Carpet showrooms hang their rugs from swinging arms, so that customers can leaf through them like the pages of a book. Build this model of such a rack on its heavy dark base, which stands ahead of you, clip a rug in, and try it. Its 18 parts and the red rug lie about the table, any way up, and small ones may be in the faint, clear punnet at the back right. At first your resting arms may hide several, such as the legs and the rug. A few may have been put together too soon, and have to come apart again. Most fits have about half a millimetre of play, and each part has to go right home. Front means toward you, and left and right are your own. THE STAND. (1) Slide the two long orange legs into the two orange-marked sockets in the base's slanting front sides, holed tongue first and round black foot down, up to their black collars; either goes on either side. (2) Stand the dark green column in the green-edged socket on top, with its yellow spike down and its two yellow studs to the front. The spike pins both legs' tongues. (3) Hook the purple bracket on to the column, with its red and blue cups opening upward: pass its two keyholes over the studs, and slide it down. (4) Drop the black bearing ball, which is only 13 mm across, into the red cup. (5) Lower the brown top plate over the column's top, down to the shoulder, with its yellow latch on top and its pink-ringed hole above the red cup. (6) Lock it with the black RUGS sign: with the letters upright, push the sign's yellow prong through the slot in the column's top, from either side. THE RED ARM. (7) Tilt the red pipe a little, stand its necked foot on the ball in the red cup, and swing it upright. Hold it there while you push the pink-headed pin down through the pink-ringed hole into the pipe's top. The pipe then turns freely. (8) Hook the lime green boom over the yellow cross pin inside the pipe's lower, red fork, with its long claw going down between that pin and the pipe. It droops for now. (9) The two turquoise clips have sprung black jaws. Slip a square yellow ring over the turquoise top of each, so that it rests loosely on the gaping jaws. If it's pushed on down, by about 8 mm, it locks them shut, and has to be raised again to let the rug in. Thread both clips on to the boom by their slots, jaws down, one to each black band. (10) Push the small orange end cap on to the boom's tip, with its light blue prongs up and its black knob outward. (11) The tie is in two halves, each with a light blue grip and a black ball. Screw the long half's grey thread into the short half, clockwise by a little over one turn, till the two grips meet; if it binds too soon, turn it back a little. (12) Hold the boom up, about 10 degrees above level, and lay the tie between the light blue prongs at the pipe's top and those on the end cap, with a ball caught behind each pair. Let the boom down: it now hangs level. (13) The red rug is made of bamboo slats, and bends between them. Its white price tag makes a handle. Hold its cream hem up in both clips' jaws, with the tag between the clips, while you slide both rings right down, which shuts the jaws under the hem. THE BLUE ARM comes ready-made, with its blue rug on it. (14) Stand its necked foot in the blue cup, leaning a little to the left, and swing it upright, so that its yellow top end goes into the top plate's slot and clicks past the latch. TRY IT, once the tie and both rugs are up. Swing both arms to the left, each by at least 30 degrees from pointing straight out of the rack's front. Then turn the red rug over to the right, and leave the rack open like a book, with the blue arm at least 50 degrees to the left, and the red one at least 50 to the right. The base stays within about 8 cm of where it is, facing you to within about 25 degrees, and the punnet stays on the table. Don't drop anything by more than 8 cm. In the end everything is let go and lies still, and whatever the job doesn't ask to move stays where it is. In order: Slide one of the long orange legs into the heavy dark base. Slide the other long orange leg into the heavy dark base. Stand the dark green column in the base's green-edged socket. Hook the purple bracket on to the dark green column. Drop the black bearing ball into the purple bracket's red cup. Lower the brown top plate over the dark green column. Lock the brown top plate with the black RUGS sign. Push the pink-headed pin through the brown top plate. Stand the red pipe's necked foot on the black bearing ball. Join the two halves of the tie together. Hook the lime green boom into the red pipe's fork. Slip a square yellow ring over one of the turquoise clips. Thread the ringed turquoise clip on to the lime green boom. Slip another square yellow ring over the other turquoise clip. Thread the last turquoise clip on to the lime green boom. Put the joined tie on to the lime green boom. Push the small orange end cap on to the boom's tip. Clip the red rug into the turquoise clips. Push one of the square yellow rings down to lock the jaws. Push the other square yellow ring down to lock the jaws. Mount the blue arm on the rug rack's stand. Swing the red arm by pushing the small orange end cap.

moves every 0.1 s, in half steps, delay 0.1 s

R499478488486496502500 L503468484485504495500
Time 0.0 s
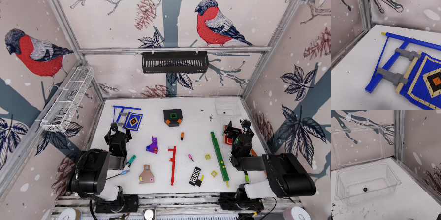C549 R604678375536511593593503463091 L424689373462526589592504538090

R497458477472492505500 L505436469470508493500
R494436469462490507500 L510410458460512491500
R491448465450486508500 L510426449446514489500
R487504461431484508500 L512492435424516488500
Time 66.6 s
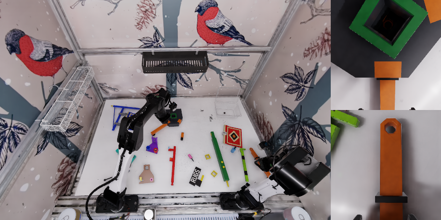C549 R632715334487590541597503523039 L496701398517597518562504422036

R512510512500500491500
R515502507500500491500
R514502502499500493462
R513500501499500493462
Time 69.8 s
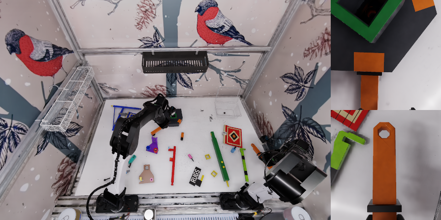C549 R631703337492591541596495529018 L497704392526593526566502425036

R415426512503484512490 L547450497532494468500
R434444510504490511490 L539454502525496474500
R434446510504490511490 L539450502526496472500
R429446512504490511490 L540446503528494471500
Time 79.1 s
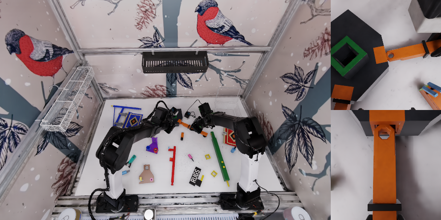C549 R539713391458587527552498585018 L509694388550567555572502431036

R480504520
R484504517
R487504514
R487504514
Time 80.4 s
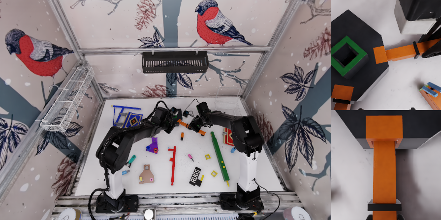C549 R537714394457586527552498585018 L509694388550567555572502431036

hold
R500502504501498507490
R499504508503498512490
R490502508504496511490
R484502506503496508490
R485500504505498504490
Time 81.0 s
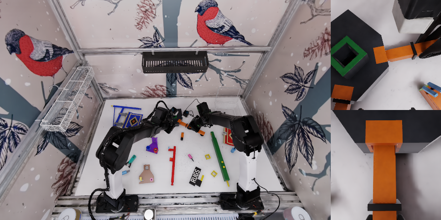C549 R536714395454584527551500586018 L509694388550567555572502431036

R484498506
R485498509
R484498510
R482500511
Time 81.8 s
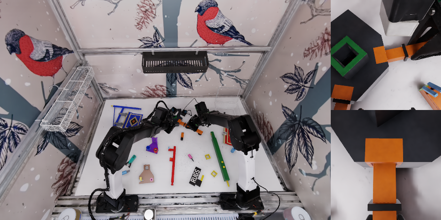C549 R532714396452583528550500586018 L509694388550567555572502431036

R494500504
R494500504
R494500504
R494500504
R496500505
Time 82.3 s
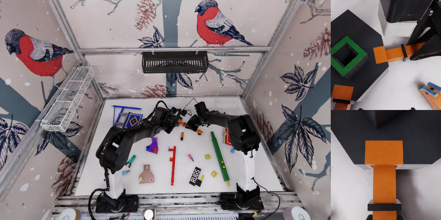C549 R532714397452583528551500586018 L509694388550567555572502431036

R497500503
hold
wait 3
R495500506500498500509
R487500509
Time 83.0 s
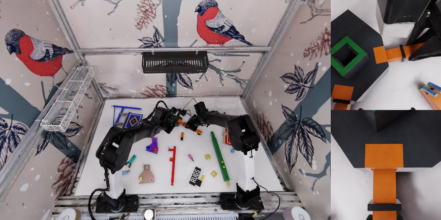C549 R532714397453583528551500586018 L509694388550567555572502431036

R483500512
R488500508
R494500504
R493500506
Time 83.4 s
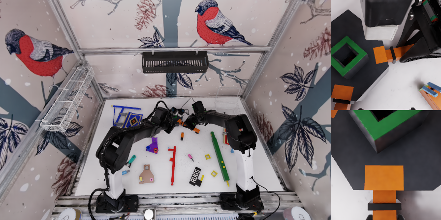C549 R528714399451582529550499587018 L509694388550567555572502431036

R491502505
R491502505
R491502505
R487500509
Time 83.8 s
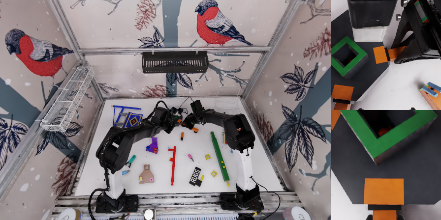C549 R526714400451583528550501586018 L509694388550567555572502431036

R481496513504500500500
R475490517510498502500
R469482521515496507500
R460476526516496507500
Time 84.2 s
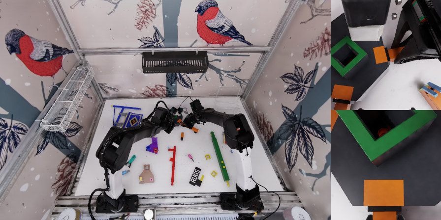C549 R526714400452584526551502586018 L509694388550567555572502431036

R460476526516496507500
R463476525516496507500
R468482523515496507500
R472486523513498506500
R476490520511498505500
R481494518510500502500
R485496518508500501500
R489500515506502501500
R489500515506502501500
R489500515506500501500
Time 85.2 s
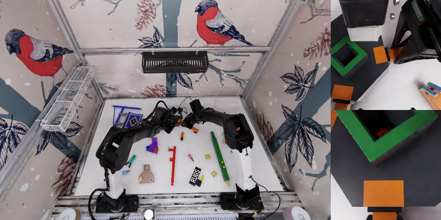C549 R526714400453584526551502586018 L509694388550567555572502431036

R489500515506500501500
R489500515506500501500
R489500515508500501500
R489500515508500501500
R489500515508500501500
R489500515508500501500
R489500515508500501500
R489500515508500501518
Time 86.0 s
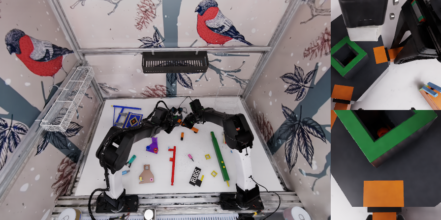C549 R526714400453584526551503586018 L509694388550567555572502431036

R489500515508500501518
R495502506503500499511
R502504496
R511488490
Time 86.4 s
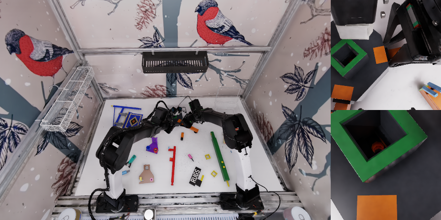C549 R524714403452582529551500586036 L509694388550567555572502431036

R521472483
R539450467495504496500
R559428452494508495500
R575424431486518492500
R583438419482526487500
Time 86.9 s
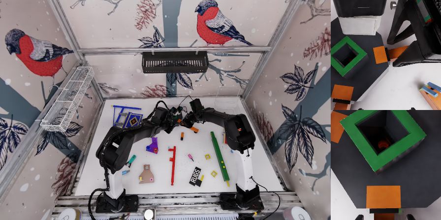C549 R526709400451582530552499586036 L509694388550567555572502431036

R581468422476528485500
R585490413469532482500
R589498409467536481500
R586498411469536482500
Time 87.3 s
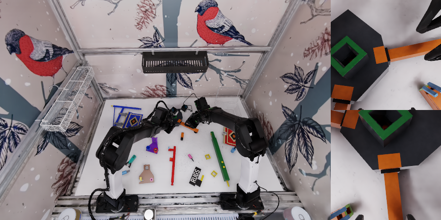C549 R532701392457585531561502580036 L509694388550567555572502431036

R589490410471536482505
R591488409471538482505
R586494411471536482500
R588496406469536482500
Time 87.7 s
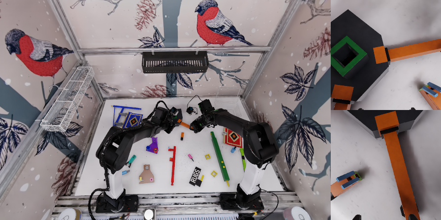C549 R541698383465589529572505569040 L509694388550567555572502431036

R590500402467538481500
R587504405469534482500
R588504402468536479500
R591506396468538479500
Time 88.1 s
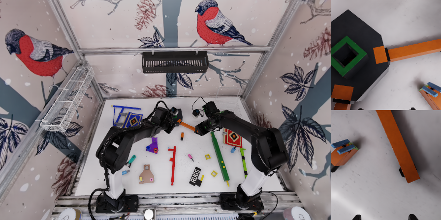C549 R548696374473593526582508557040 L509694388550567555572502431036

R586508403470534480500
R588510397468536479500
R591512396468538479500
R585514400467534481500
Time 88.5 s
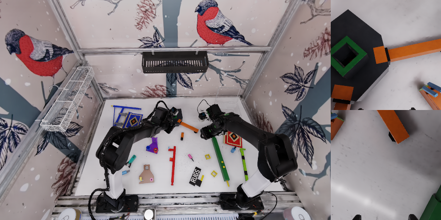C549 R556696366481596521590508544040 L509694388550567555572502431036

R587514394467534481505
R584512397469534482505
R580514396470532480500
R565510413472524483500
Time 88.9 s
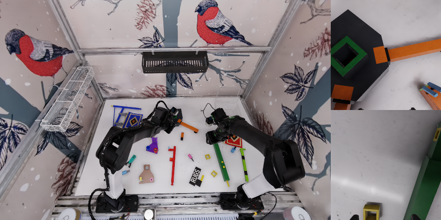C549 R564697356488598514595508529044 L509694388550567555572502431036

R558510421474520484500
R556510424476518485500
R557510422476518485500
R553508425478516486500
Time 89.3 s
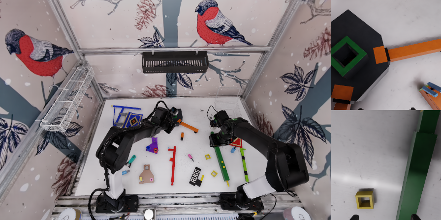C549 R568698352491599510598507520044 L509694388550567555572502431036

R549508430480514487500
R546508431480512487500
R546508433480512487500
R545506435480512487500
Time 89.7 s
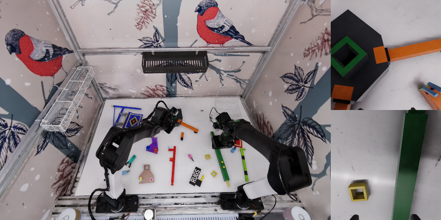C549 R571698349493599508599505515044 L509694388550567555572502431036

R546506433480512487500
R541506437482510487500
R537504442482508487500
R533504447483506490500
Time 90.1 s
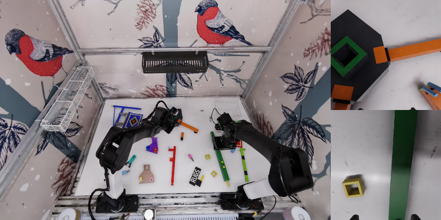C549 R573699347495600507599504511044 L509694388550567555572502431036

R532504449483504490500
R532504449483504490500
R530504448483504490500
R526504452484502491500
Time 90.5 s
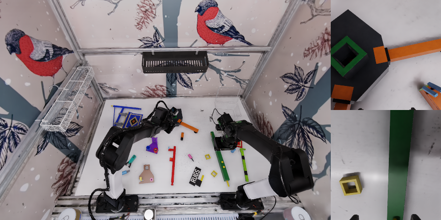C549 R574699345496600505599504510044 L509694388550567555572502431036

R519502463488500492500
R511502474491500496500
R507502485495500498500
R502502495
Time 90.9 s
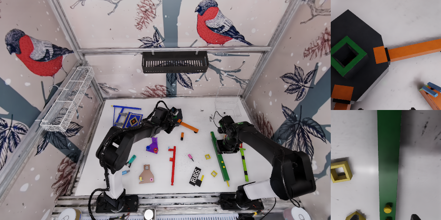C549 R577699340499600500600501508044 L509694388550567555572502431036

hold
hold
hold
R501526503
R503550503498500499500
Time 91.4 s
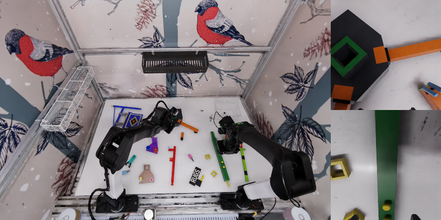C549 R577699340500600499600500508044 L509694388550567555572502431036

R502546505
R498548514
R497546521
R498548519
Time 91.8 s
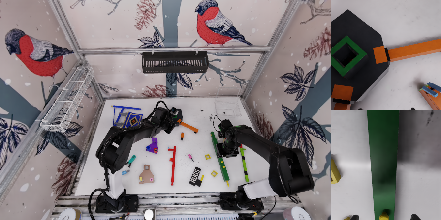C549 R578706338500600496600500508044 L509694388550567555572502431036

R499544517
R495536520
R495530520506498501500
R496528518
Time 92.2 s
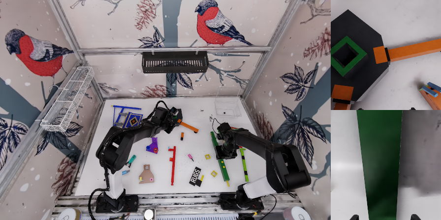C549 R578712338500600496600500507044 L509694388550567555572502431036

R496522514
R497522512
R497522512
R498522510
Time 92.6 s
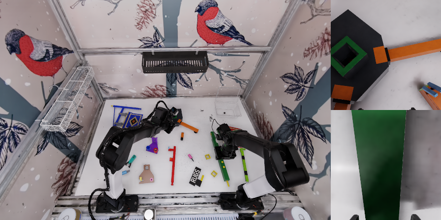C549 R578715339500600498600500507044 L509694388550567555572502431036

R498516510
R498510510
R498504510502498501460
R497504507500498500460
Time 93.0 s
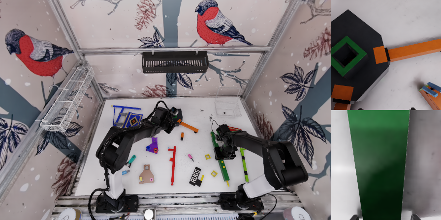C549 R578716339500600498600500507034 L509694388550567555572502431036

R497504507500498500477
R497504507500498500477
R497504507500498500477
R497504507
R497504507
R499504508
R499504506
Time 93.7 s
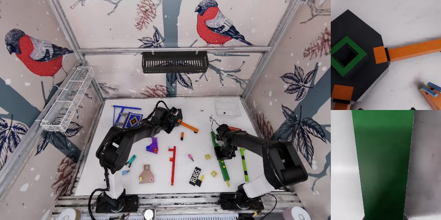C549 R578716339500600498600500508024 L509694388550567555572502431036

R498502504
R498504504
R496474505 L476492515498512490500
R493444506504498500490 L454484530496522480500
R493444506 L456484529495522482500
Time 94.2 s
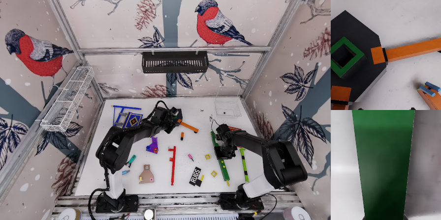C549 R578716339500600497600500508024 L508694388553566553571500429036

R484428517513500501490 L459482528495524482500
R475418522516500503490 L475484513495530482500
R468406527521500503490 L477486507493534481500
R465400535527502503490 L466488511491534481500
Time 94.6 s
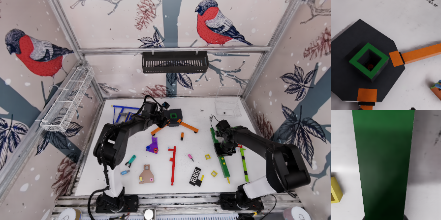C549 R576707342500600501600500510024 L501691395564561547564492424036

R464402536527504503490 L461488513491532481500
R465404535527506503490 L465488509490534478500
R474426528523506504490 L480494495490528482500
R474424528525506503490 L479494493490528482500
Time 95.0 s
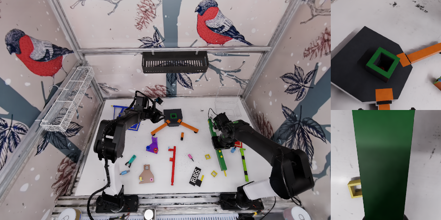C549 R570695348499599512599499511024 L493688400574556538554485417036

R472418533527506503490 L475492493490530482500
R463404543533506504490 L468486503490532478500
R470416541531506505490 L470490499490524482500
R471418540532506506490 L483500484491518487500
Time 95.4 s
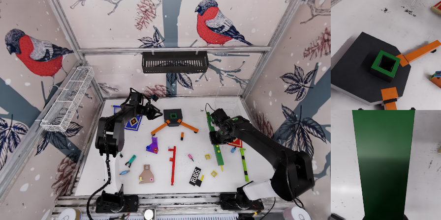C549 R565686352499598521599499511024 L489686404582550529543481412036

R471414540532506506490 L500504471491514491500
R461402548537506506490 L506504476492510494500
R467412544534506507490 L506504483494508495500
R466418546534506507490 L503504488494506495500
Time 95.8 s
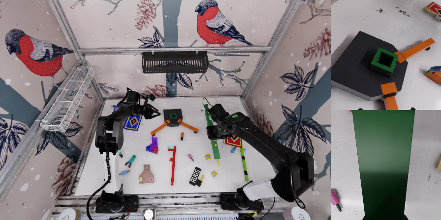C549 R560677357498594533599498511024 L487685403584548524538478410036

R467422549534508507490 L501502492495504496500
R456412559541506507490 L500500496
R463420553536506507490
R459418558542506510490
